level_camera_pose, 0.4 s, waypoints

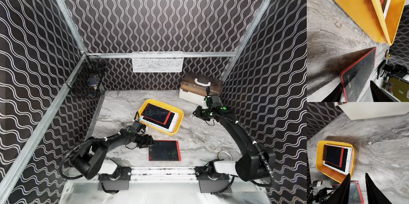R 292 702 463, -22 84 50, 90 38 -23, 34. L -21 842 303, 69 72 -5, 72 -69 -1, 60. Camera 897, -1 77 63, 100 1 0
R573676366478584550590538477034 L495710326569572495572431499060

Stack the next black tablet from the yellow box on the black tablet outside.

R569677368484586549590534471035 L484690336554584496583446489060
